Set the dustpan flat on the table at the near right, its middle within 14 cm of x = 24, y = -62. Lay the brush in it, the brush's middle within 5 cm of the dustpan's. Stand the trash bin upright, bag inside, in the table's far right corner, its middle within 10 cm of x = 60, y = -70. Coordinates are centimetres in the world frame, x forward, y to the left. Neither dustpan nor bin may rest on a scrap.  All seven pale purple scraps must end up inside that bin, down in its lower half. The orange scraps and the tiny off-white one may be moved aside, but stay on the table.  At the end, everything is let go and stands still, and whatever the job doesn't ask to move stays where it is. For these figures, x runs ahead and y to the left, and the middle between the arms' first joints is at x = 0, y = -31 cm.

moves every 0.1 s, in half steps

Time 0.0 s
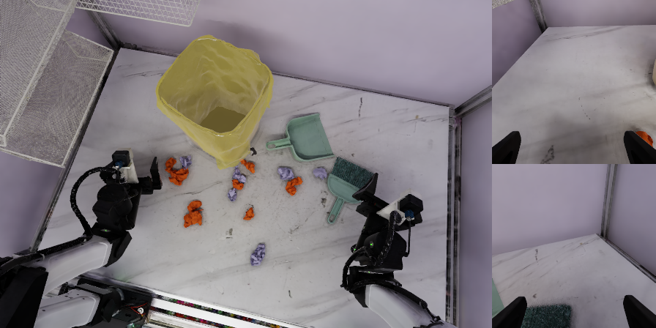C575 R589664277550511586587501450094 L419679301496538593598517498093

R480502509493504514500
R458504521486506526500
R444496530482510537493
R439488536482514544493
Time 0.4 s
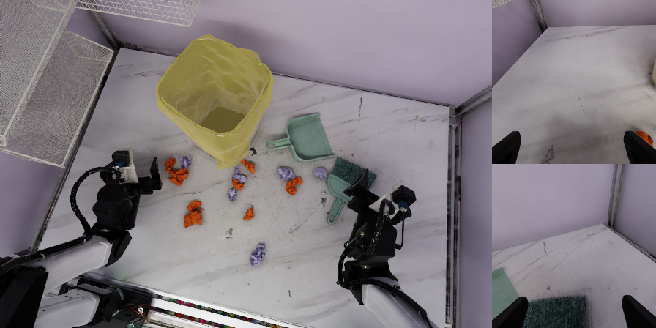C575 R582663281548522585586508450089 L419679301496538593598517498093

R447504526476518545493
R449522517468520547500
R447528511466520546494
R445522510466520547500
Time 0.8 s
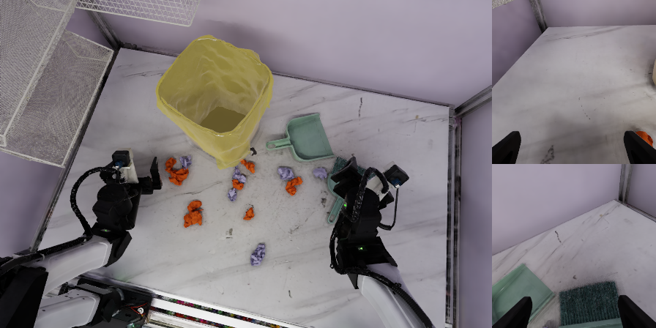C575 R572662288545541580580521444082 L419679301496538593598517498093

R445522510466520546494
R442530508464518546500
R437540505462516546495
R435538504462514546500
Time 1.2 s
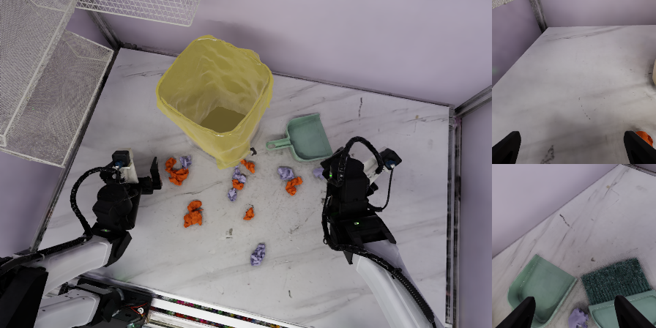C575 R563662294539559570570531435076 L419679301496538593598517498093

R433532504463514548495
R432528507464514548500
R429526505464514548494
R427526504464512546500
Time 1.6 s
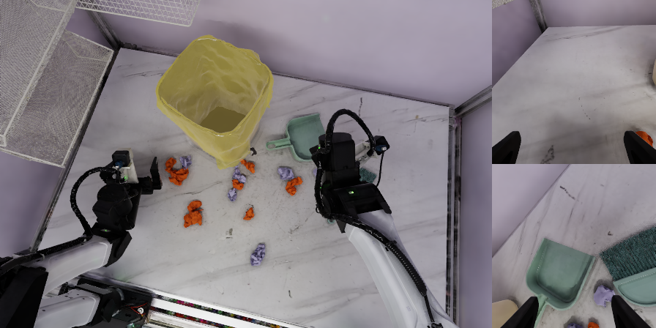C575 R554663300527575560558537427069 L419679301496538593598517498093

R424524502462512546494
R424522500462512546500
R424522500463512548495
R423522496463512548500
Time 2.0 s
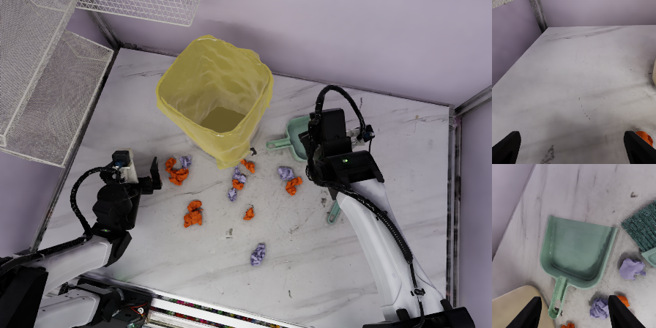C575 R544664305511586549544540420063 L419679301496538593598517498093

R443520487469508534500
R447518484470506530500
R451514483472506528500
R449510494474506529500
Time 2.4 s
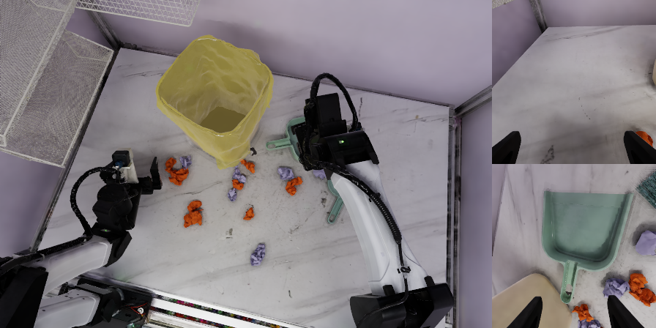C575 R537665308498591541535539415063 L419679301496538593598517498093

R462512489478504520500
R467514483478502518493
R471512482479502515493
R470510489483502515500
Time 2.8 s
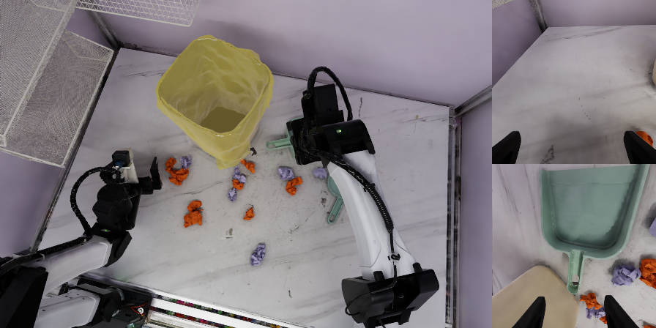C575 R533666309490593536530537412056 L419679301496538593598517498093

R474512486483502515500
R476512485483502513500
R474510488483502513500
R475510490484502512500
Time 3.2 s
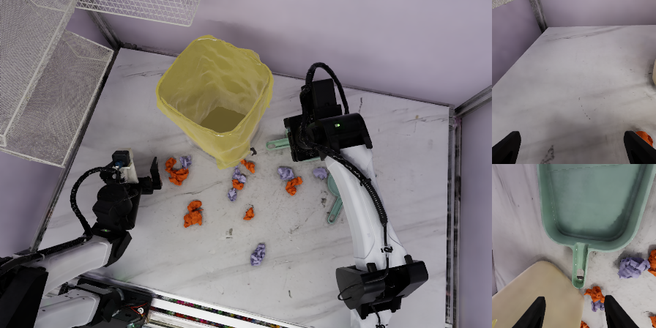C575 R530666311485593533526536410056 L419679301496538593598517498093

R482512484485502508500
R489512480485500506500
R491510480488500503500
R494508483490500502500
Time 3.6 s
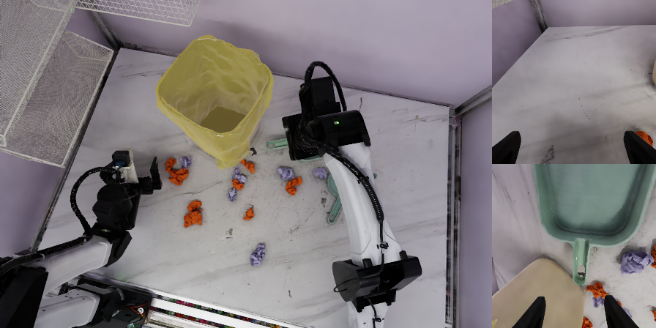C575 R529666311482593531524535409056 L419679301496538593598517498093

R496510483490500500500
R496510483490500500500
R497508486492500500500
R496506491
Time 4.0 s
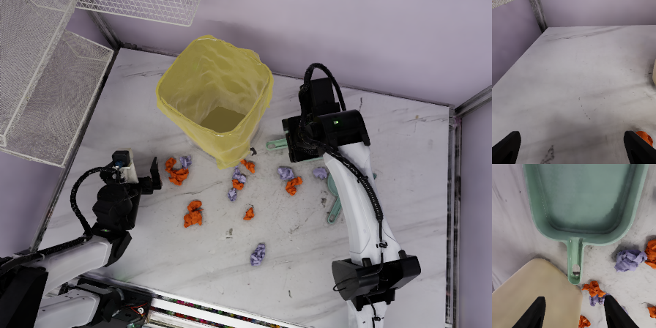C575 R529667309482594528524531408056 L419679301496538593598517498093

R495504497
R496500499
hold
hold
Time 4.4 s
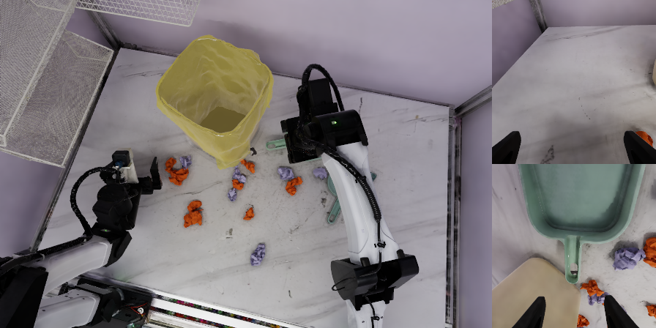C575 R528667308482595527524530408056 L419679301496538593598517498093

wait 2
R497522513505498497500
R492544525511498493500
R489564530514498490500
R488564534518498489500
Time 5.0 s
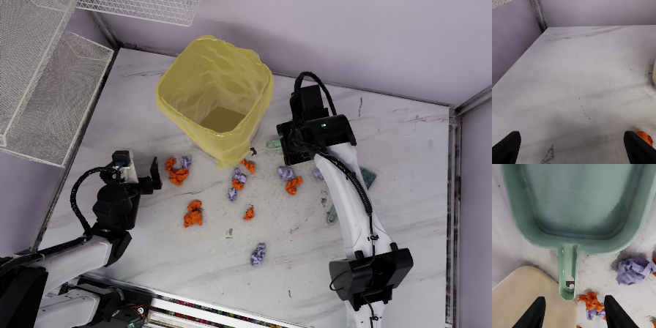C575 R526677309484595526526529408056 L419679301496538593598517498093

R493542537521500493500
R497522540519500495500
R503518536516502496500
R503526530512502497500
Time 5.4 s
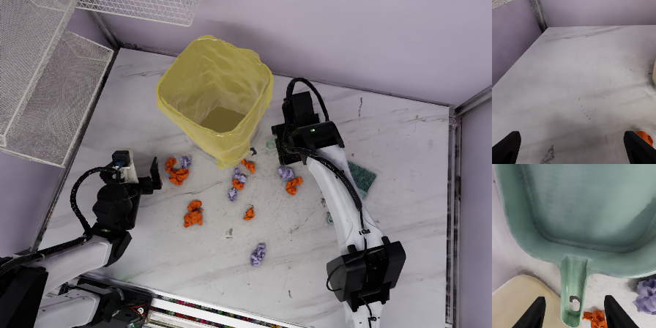C575 R525682313485594531527535410056 L419679301496538593598517498093

R505530519507502496500
R507528511
R507520504
R507514502
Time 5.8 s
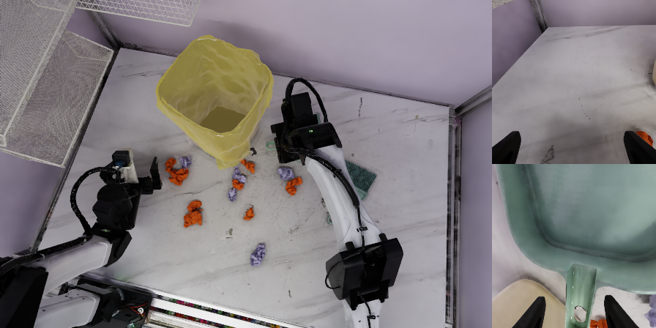C575 R524684315485593534527537411056 L419679301496538593598517498093

R506514500501502496495
R506512499499500496495
R504504501501500498490
R502500501502500500490
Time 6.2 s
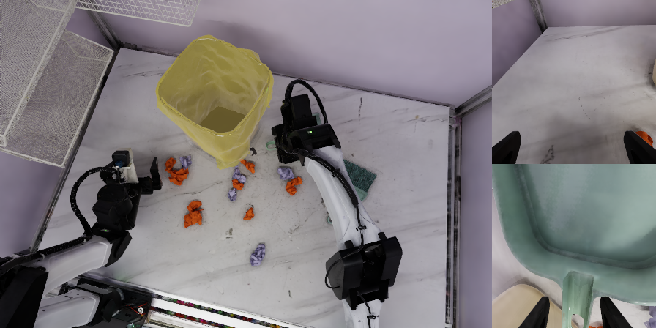C575 R525686314486593534527536411046 L419679301496538593598517498093

R500500500500500500490
R500496500500500500490
R500492500500500500490
R500494500500500500490
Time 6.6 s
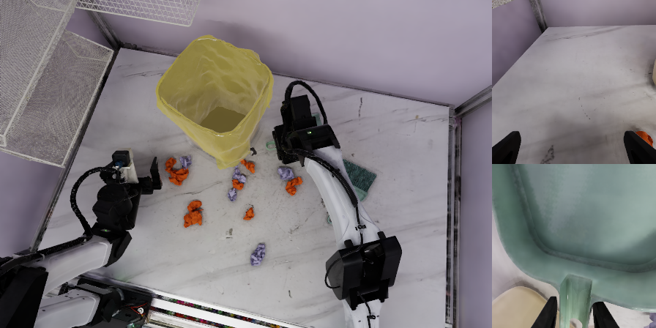C575 R525687314487593533527536411031 L419679301496538593598517498093

R498492500500500500490
R498494500500500500490
R499492502500500500490
R499494502502500501490
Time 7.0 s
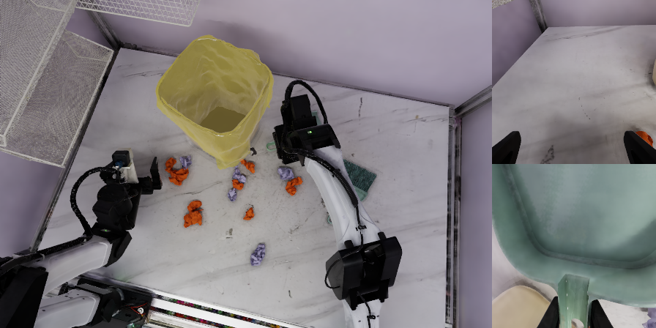C575 R525686314487593533527536411026 L419679301496538593598517498093

R499496502502500501495
R500502500500500500495
R503472495500500500495
R505444488500500500505
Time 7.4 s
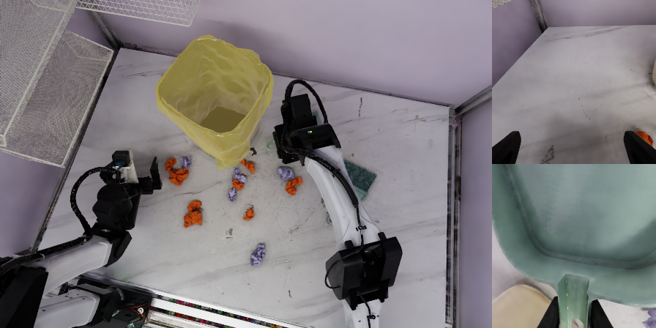C575 R525685314487594533527535410026 L419679301496538593598517498093

R516410471
R523380459
R522388464
R517410475507500502500
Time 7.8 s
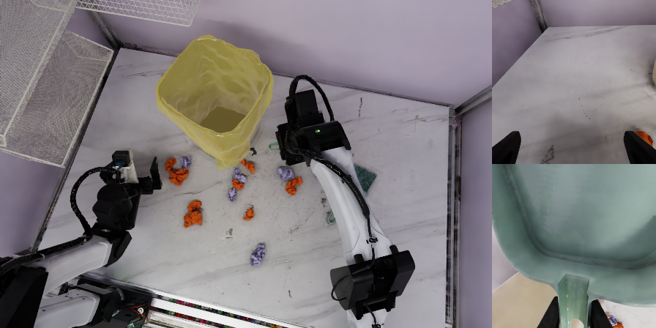C575 R526674310487593533527535410026 L419679301496538593598517498093

R511448485
R511482485
R511490487
R510488489
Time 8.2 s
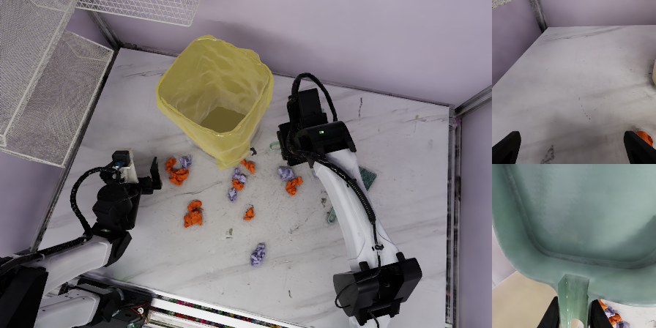C575 R526672309487594533527535410026 L419679301496538593598517498093

R509482494
R508478498
R506476500
R503482503
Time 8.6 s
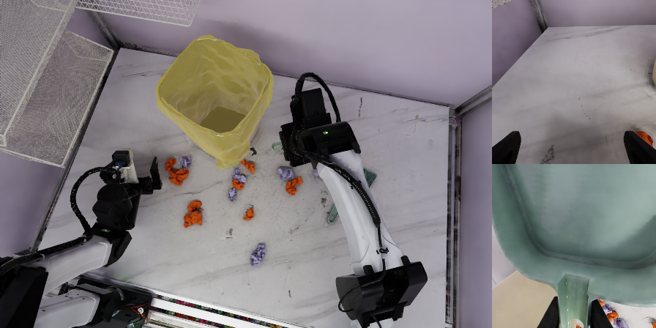C575 R528670308487593533527536411026 L419679301496538593598517498093

R500494500
R498506500
R498508500
R498506500
R498506500
R498506500
R498506500
R499506502
R499506502
R499506502
R513506476500496500500
R527506452500492500500
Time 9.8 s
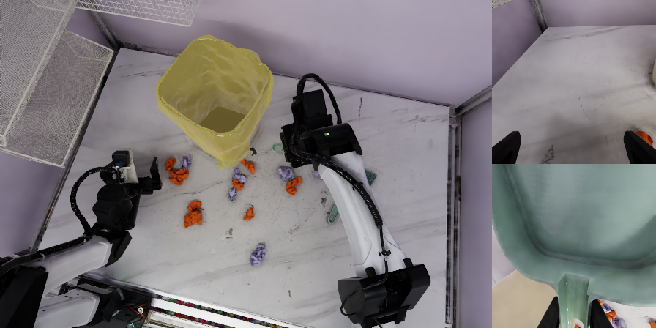C575 R528672305486594531528534410026 L419679301496538593598517498093

R540498430500490500500
R545470439511490501500
R543458450517488502500
R541464451515486502500
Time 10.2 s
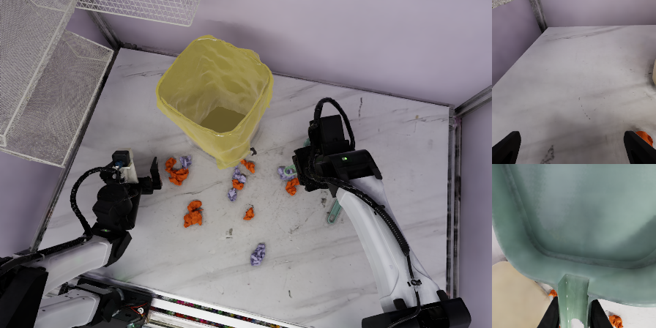C575 R536672292486595529532532411026 L419679301496538593598517498093

R538476447511486503500
R539486443509486502500
R540490437507486502500
R538486437508486500500
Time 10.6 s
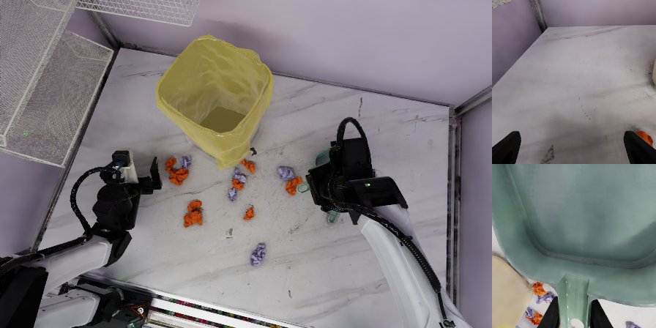C575 R543672280483594529537533413026 L419679301496538593598517498093

R538486437509486502500
R538486437506484500500
R540490437506484500500
R539492435504484501500
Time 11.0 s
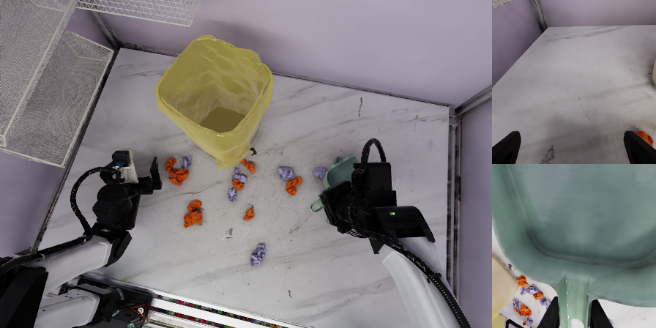C575 R550671269482594530541535416026 L419679301496538593598517498093

R538496429502484501500
R538496429502484501500
R537498425500484502500
R536500421500484502500
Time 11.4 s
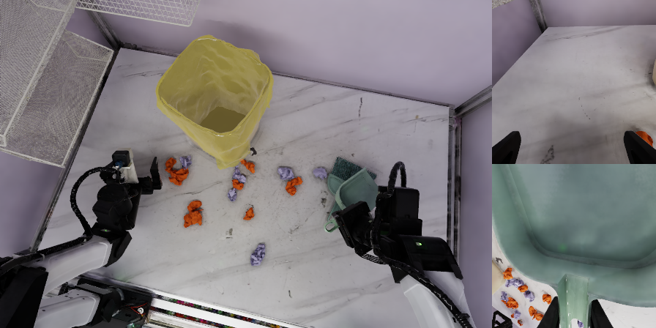C575 R558670258480593531545536419026 L419679301496538593598517498093

R536500419499482502500
R533502418499482502500
R533502418497480503500
R533504416497480503500
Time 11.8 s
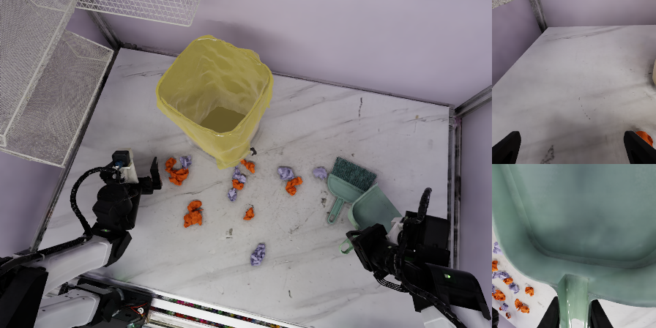C575 R565670246479593531550537422026 L419679301496538593598517498093

R530504414495480503500
R528504413495480503500
R523520418495480505500
R517534426495480505500
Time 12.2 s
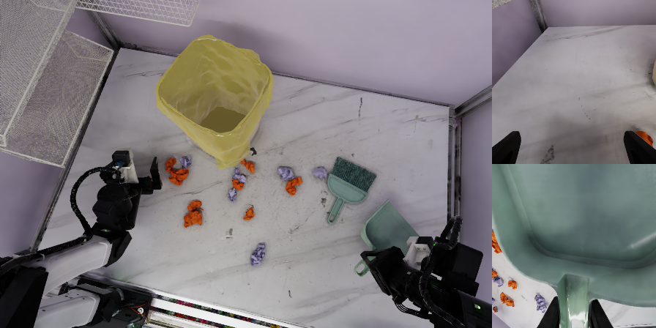C575 R572671234478593529554536424026 L419679301496538593598517498093

R504532448496484507500
R493536471498486507500
R489534490500490506500
R491538496500494506500
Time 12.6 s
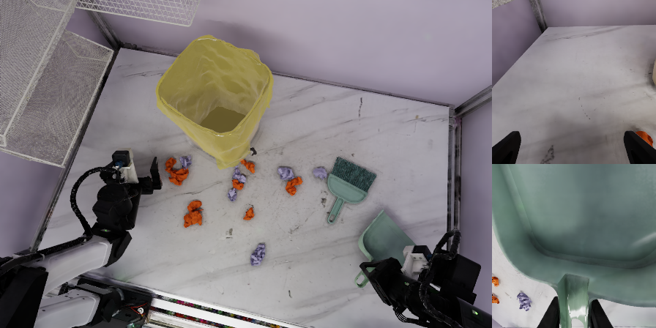C575 R573677229476593526558536426026 L419679301496538593598517497093

R494536500499496504500
R496530501
R496528501
R494526500
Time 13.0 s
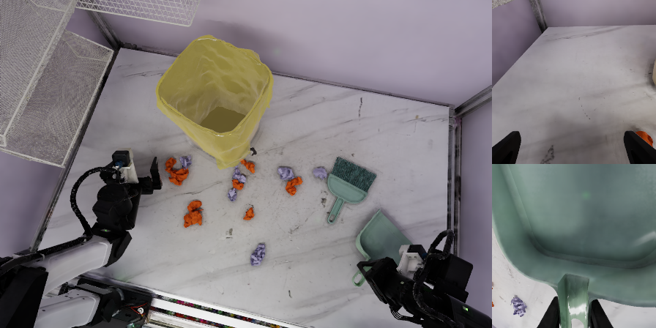C575 R573681229476593527559536427026 L419679301496538593598517497093

R494526500498500507500
R493526498498500507500
R493526498498500507500
R493522498498500507500
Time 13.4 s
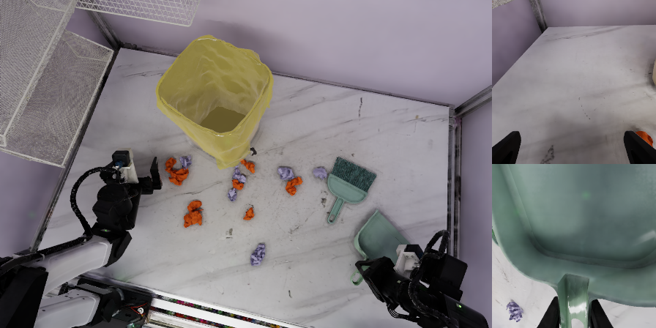C575 R573684229477593527559536428026 L419679301496538593598517497093

R493514498498500507500
R493510498498500507500
R493508496498500507500
R490508494496500507500
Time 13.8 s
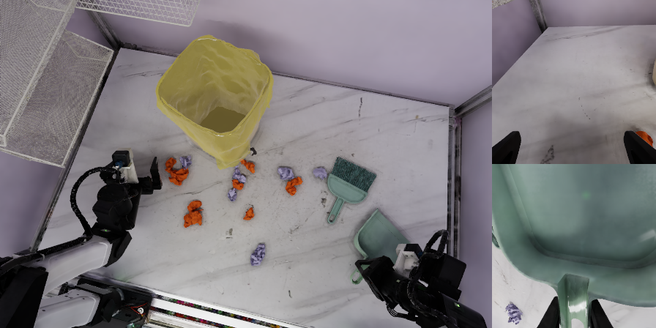C575 R573684230477593528559536428026 L419679301496538593598517497093

R490508494496500507525
R492506494496500507525
R492504494497500505515
R495502495
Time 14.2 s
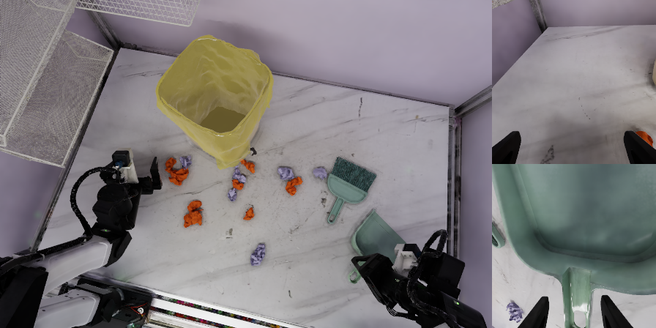C575 R573685229475593527558537428049 L419679301496538593598517497093

R497502495
R497502497
R497502497
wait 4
R500472500 L509454494494508501500
R500444500 L518410489490516502500
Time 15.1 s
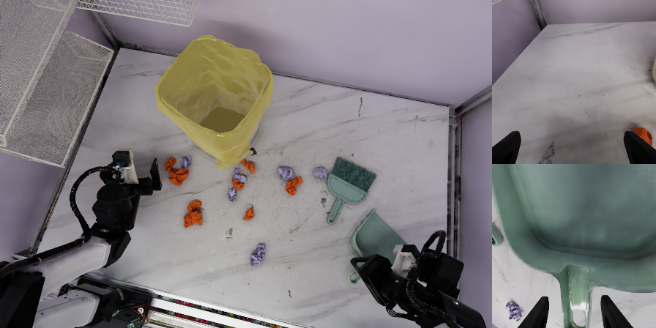C575 R572685228473593526558537427049 L420676300497539592598517496093

R501418512 L544372485488522503492
R503400530 L566378482481526505492
R500422533504498493500 L574442467466526511491
R493448529500496490500 L570490460458522514495
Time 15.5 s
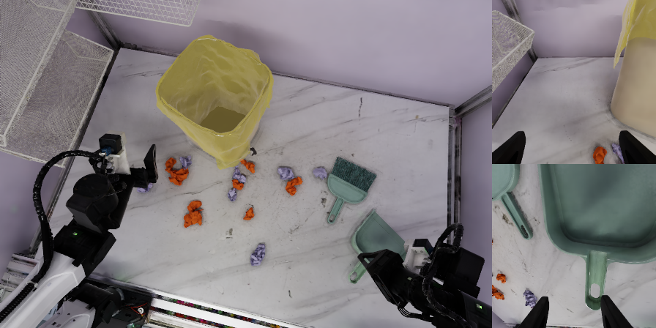C575 R572673233474593527559538429049 L430651301509536593597516485083

R491470523497494486500 L562502460462518514500
R500478518499498486500 L540500470474510511500
R507482527500498484500 L537476476481506507500
R508484533501498481500 L540464480485506506500
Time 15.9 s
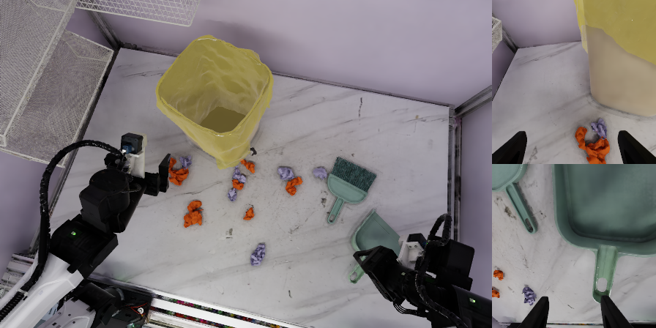C575 R569671234476594523564533431049 L440649298515549586595518473082

R507484544503496481500 L555446482487508505500
R510484539506498482500 L538460488491506504500
R513486542506500482500 L536470487487504507492
R512486547508500482500 L539474484485504508492
